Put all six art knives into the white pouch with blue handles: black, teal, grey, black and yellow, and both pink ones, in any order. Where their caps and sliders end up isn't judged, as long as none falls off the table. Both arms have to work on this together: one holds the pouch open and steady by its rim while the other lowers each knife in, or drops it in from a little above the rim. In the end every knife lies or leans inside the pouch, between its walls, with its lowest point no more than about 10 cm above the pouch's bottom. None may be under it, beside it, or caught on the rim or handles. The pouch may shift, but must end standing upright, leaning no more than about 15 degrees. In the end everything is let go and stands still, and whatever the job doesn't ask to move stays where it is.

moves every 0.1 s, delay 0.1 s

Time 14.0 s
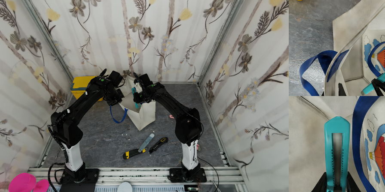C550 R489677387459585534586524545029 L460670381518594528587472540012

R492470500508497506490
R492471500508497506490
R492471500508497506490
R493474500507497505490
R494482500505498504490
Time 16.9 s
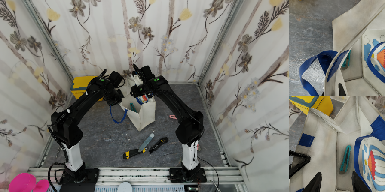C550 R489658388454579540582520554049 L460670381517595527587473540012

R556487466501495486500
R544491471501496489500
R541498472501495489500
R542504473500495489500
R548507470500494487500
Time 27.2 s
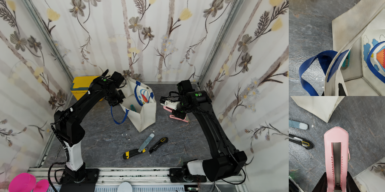C550 R547660356493593537545470584029 L461673381517596524587474541012

R464469521505503511490
R472475516505502510490
R472476515504504510490
R469475516503505511490
R461470522504505513490
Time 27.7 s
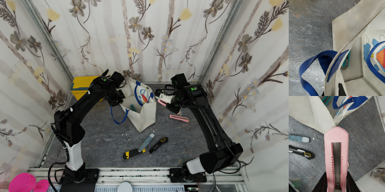C550 R538652362487591540549471582029 L461673381517596524587474541012

R470477517503504511490
R470479515502505512490
R468478516501506513490
R460474521502506515490
R468480517502505512490
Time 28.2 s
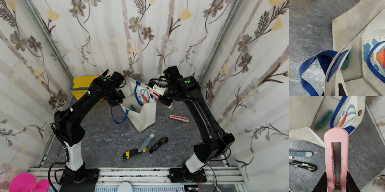C550 R526646370479588543556475579029 L461673381517596524587474541012

R467483516500506513490
R465482518500507514490
R457479523500508516490
R466484517500506513490
R466488516498507513490
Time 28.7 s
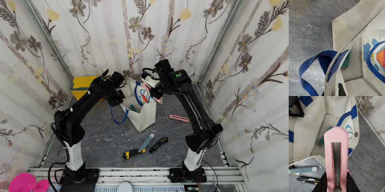C550 R514642377471585544564483575029 L461673381517596524587474541012

R464491518497508514490
R456490523497508516490
R465493516498506513490
R467501515497507512490
R467506515496508513490
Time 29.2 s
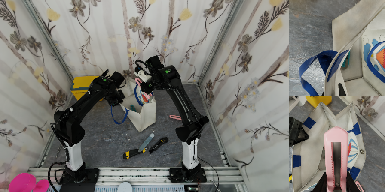C550 R502643384465584542572495569029 L461673381517596524587474541012

R460508521497509516490
R465504520499507514490
R470511518499507513490
R474519515499508513490
R475524514498508514490
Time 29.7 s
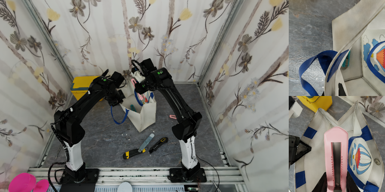C550 R493650387461583539578507563029 L461673381517596524587474541012

R478507512502507514490
R480488511507506515490
R483481510508505515490
R486484506507504513490
R487484505507503511490
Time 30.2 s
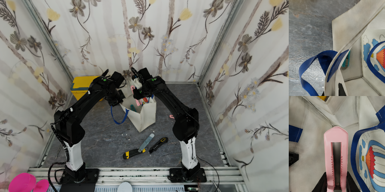C550 R490669389460585534583518553029 L461673381517596524587474541012

R488484505507503510490
R489481505507502510490
R489479505507502510490
R489478504507501509490
R490479504507501509490
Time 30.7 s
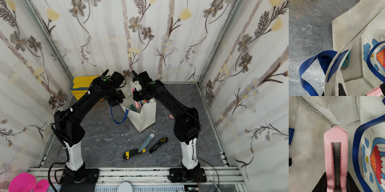C550 R489674389459585534585521549029 L461673381517596524587474541012

R490480504507501508490
R491478503507501508490
R491474504507500508490
R491472504507500507490
R491471503508499507490
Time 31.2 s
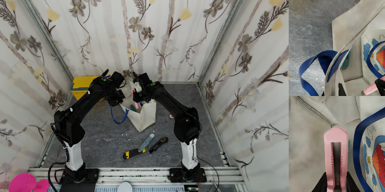C550 R489676389458585534585523547029 L461673381517596524587474541012

R491471503508499507490
R491471504508499507490
R492474503507499506490
R494482502504500504490
R496491502502500502490
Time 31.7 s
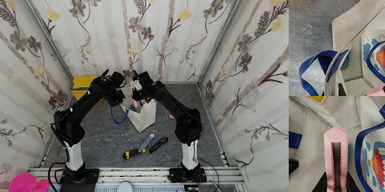C550 R487671389454581538584525549029 L461673381517596524587474541012

R498497502
R499499502
hold
hold
R501503501
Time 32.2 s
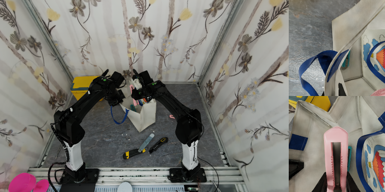C550 R486669390453579539583525549029 L461673381517596524587474541012

R501504500
R501504500
R501504500
R501504500
R501504500
R501504500499500499522
R501504500499500499522
R501504500499500499520
R501504500
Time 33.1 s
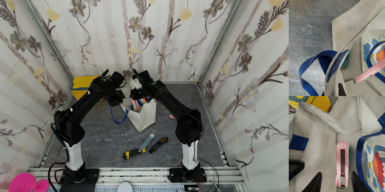C550 R486668390453579539583525549049 L461673381517596524587474541012

R501504500
R501504500
R501503500
R502492500499499498500
R503480500498499497500
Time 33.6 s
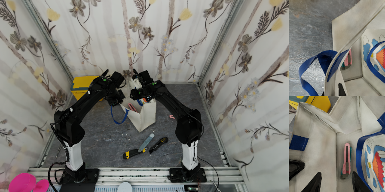C550 R486668390453579539583525549050 L461673381517596524587474542012

R520467498497499493500
R539462493495499489500
R552478487493499485500
R560496486491499483500
R559513483489499482500
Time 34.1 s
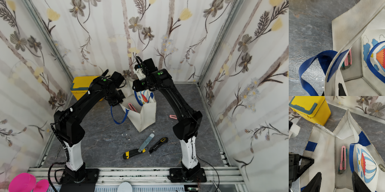C550 R493650392456579541584521550050 L461673381517596524587474542012

R543516485490498485500
R541515487493497486500
R542513489494495486500
R549513489495495485500
R542510491496496488500
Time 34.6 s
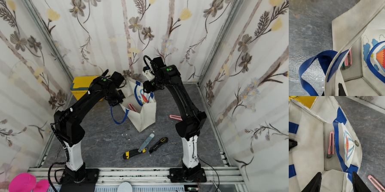C550 R510652388468588534586513550050 L461673381517596524587474542012

R541510490496495488500
R542511487496493487500
R548513485495491486500
R541509486496493489500
R541507485497491489500
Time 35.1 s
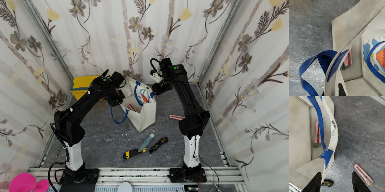C550 R525658388478594527584504553050 L461673381517596524587474542012

R540508484497489489500
R545511483497488488500
R537508485497490490500
R537511485497489490500
R536513485497486490500
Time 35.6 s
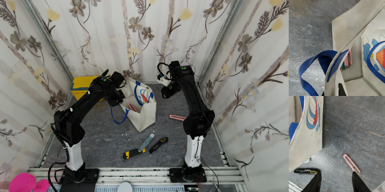C550 R540663387486597521580498561050 L461673381517596524587474542012

R540519484496485489500
R533513489498487491500
R532514491498486492500
R531517491498485492500
R534524489497483492500
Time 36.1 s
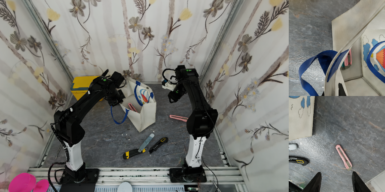C550 R551671385493599513570496571050 L461673381517596524587474542012

R528518490498486493500
R525518491499485494500
R523520492499483494500
R527528490497482494500
R522520491498486495500
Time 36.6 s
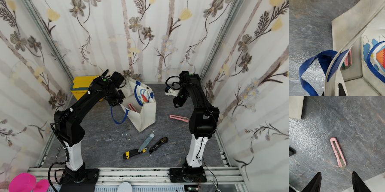C550 R561683384497600508557495582050 L461673381517596524587474542012

R520524493498486495500
R517530493498484495500
R517537491497483495500
R516531492497486496500
R513527495498488496500
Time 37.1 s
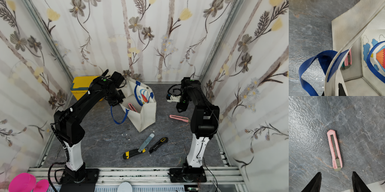C550 R566693383500600506544495590050 L461673381517596524587474542012

R510526496498489497500
R507528493496490497500
R507527492495492498500
R507524491496493498500
R506521490496494498500
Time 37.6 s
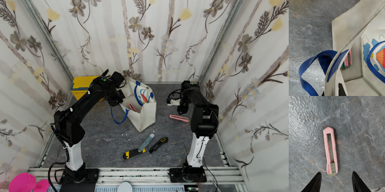C550 R569701385502600507532493594050 L461673381517596524587474542012

R506518489495495498500
R505516490495496498500
R505517489495496498500
R505519487494496498500
R505516487494497499500
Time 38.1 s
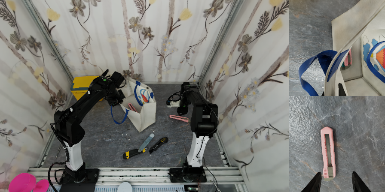C550 R569705385502600508527491596050 L461673381517596524587474542012

R505513488494498499500
R504510488495498499500
R504509487494499499500
R504509486494499499500
R504509486494499499500
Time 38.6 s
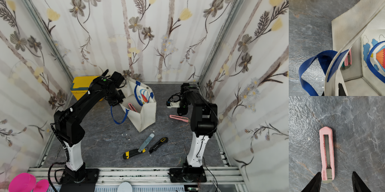C550 R569707385503600509526491596050 L461673381517596524587474542012

R503508487494499499500
R502505490496499499500
R501502493497500500500
R500500495
R500499497
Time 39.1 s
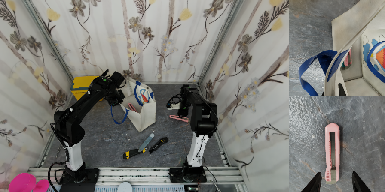C550 R570709383503600504525495597050 L461673381517596524587474542012

hold
hold
hold
R500509498
R500519496
R500526498501501500500
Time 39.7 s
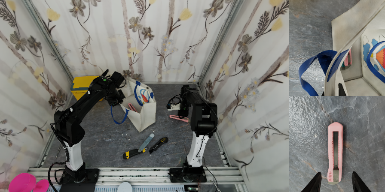C550 R570711381503600502525498597050 L461673381517596524587474542012

R500526504503501500500
R500522509505501500500
R500519510505501500500
R500514509504501500500
R500510510503501500500
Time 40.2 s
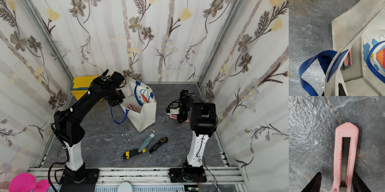C550 R570719378503600501525499597050 L461673381517596524587474542012

R500506509503501500460
R499506509503501500460
R499505506502501500469
R499505505501501500472
R499505505501501500472
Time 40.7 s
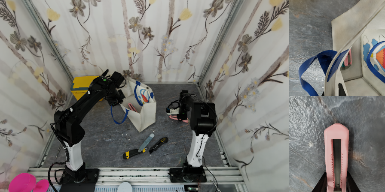C550 R570720379503600502525497597029 L461673381517596524587474542012

R499505505501501500472
R499490505
R499475505502502500490
R494452505506506501490
R490430503509510502490
R484413502513514503490
R486426502512511503490
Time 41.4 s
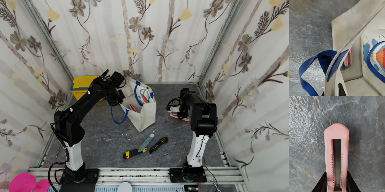C550 R571712380504600505531494595029 L461673381517596524587474542012

R480427500512512505490
R475431496511514507490
R470422497512517509490
R475433498512513508490
R472430499513513510490
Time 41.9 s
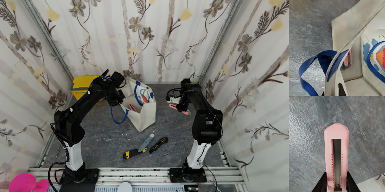C550 R565691382503599516544484588029 L461673381517596524587474542012

R469431496512515512490
R458425499513516514490
R465438498512512512490
R463436496512512514490
R459438495510513516490
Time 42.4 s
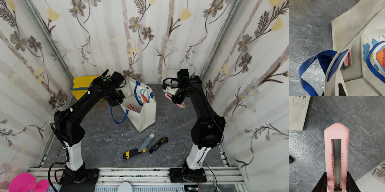C550 R553669384496595530560479577029 L461673381517596524587474541012

R449430500511514519490
R437432501510512521490
R434442502506511523490
R441462501501510521490
R447474501499509518490
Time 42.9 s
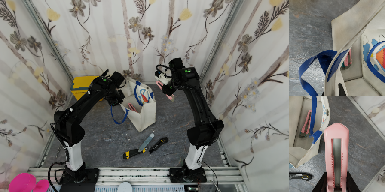C550 R533648386482588543573483566029 L461673381517596524587474541012

R452477499499508517490
R464478499500506514490
R463479499501505514490
R461482501501504514490
R453484502501503514490
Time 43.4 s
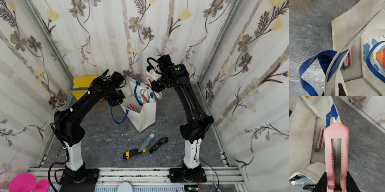C550 R518645387473587542579495561029 L461673381517596524587474541012

R459484502502502513490
R460490503502502513490
R461494504502503514490
R455497507502503515490
R461495506503502513490
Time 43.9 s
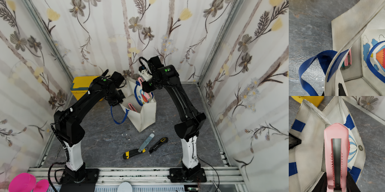C550 R503649387466586538581506558029 L461673381517596524587474541012

R464499507503503513490
R468508507503504513490
R468513507503504513490
R472498505506503513490
R476481506510503515490
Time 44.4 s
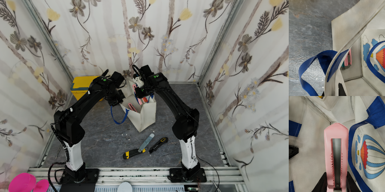C550 R493666387464588531583515553029 L461673381517596524587474541012

R481475506511503515490
R486477504510502513490
R487475503510502512490
R487473502510501512490
R488470501510501511490
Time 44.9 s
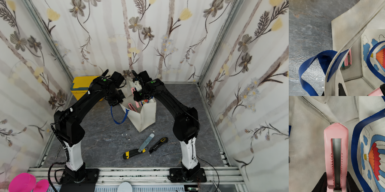C550 R490674388461587532585520549029 L461673381517596524587474541012

R488468501510500511490
R488467502510500511490
R488469501509500510490
R489470501509500510490
R489468500509499509490
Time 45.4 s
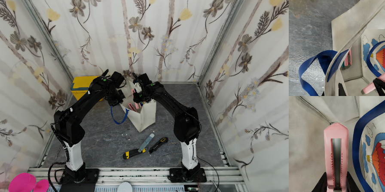C550 R489678388460586533585522547029 L461673381517596524587474541012

R490465500509499509490
R490462500509499509490
R490462500509499508490
R491462499509498508490
R491462499509498508490
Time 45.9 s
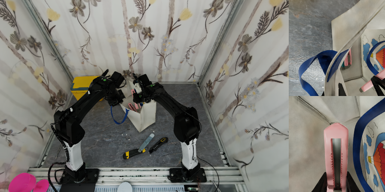C550 R489679389459585533585523546029 L461673381517596524587474541012

R492465500508498507490
R495475500506499505490
R497489501503500503490
R498498502
R499502502
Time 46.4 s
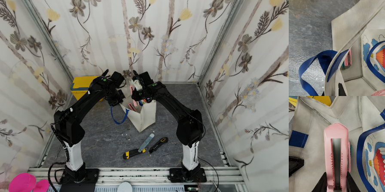C550 R486669388453579539583525550029 L461673381517596524587474541012

R500503501
R500503500
R500503500
R500503501
R500503500
R500502500
R500503500
R500502501
R500502501500500499525
R500503500500500499525
R500502501500500499522
R501502501
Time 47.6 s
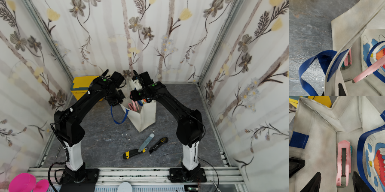C550 R486669388452579539583526550052 L461673381517596524587474541012

R501503501
R501502501
R501502501
R504491500500498497500
R507480500501496495500
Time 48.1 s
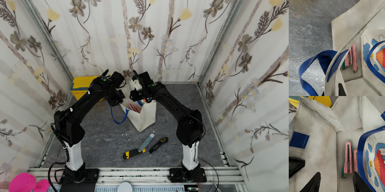C550 R486669388452579539583526550052 L461673381517596524587474541012

R520469487503491489500
R534468471503487484500
R542482459502485480500
R545485453502483480500
R541485459503485483500
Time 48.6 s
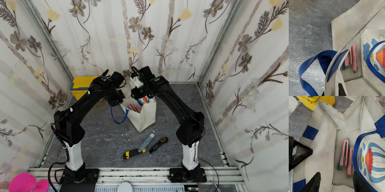C550 R489659385456581538579516559052 L461673381517596524587474541012

R541493460502484483500
R541502459501483482500
R535508465500486484500
R535508464500485484500
R535507462501482484500
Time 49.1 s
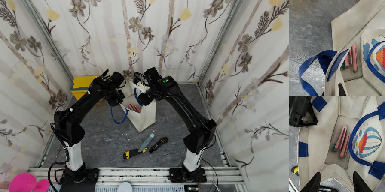C550 R501654372464587534566498575052 L461673381517596524587474541012

R530506468501486487500
R531508466501484487500
R531511465501482486500
R534518460500478484500
R534520459499476483500
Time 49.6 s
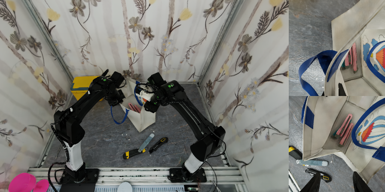C550 R510657362471591530549487586053 L461673381517596524587474541012

R532523460499475483500
R530526461499474484500
R528530463498474484500
R526531464498473485500
R522532466498472486500
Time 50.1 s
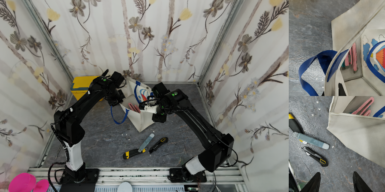C550 R519666351480595522520482596053 L461673381517596524587474541012

R520534467498472487500
R516535471498472488500
R514537474498472489500
R512539477498472490500
R511541479497472490500
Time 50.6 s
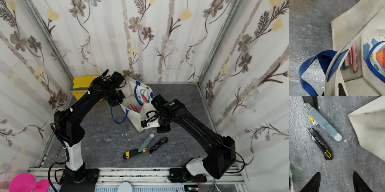C550 R523680341489598514486485598053 L461673381517596524587474541012

R508528485498479493500
R506528487498480494500
R506532487498480494500
R507534485496482493500
R507533486496484493500
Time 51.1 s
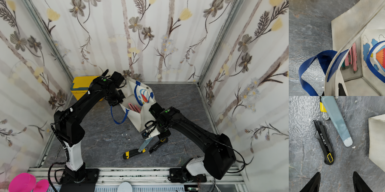C550 R523693337493599511460487591053 L461673381517596524587474541012

R505528490496487494500
R505526490497488495500
R506522490496490495500
R507519490496492495500
R507516490496493495500
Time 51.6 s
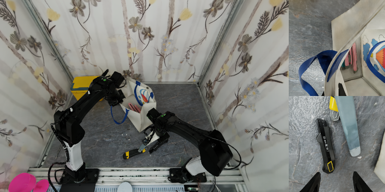C550 R522701336495599509448489585053 L461673381517596524587474541012

R508516488496494495500
R509515487495494495500
R510515487495494495500
R510515488495495495500
R510512487495496495500
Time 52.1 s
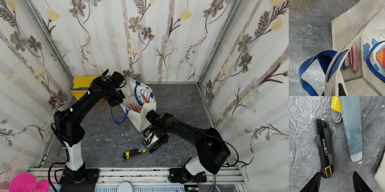C550 R521705336495599509443490582053 L461673381517596524587474541012

R510509488495497495500
R510507488495497495500
R511506488495498495500
R511506487495498495500
R511506487495498496500
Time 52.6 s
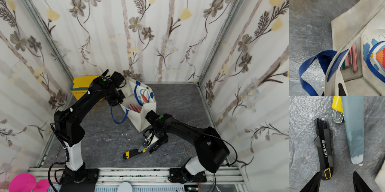C550 R521707336496599509441490580053 L461673381517596524587474541012

R510505488495499496500
R508503490496499497500
R505501494497500498500
R503501496
R502500498
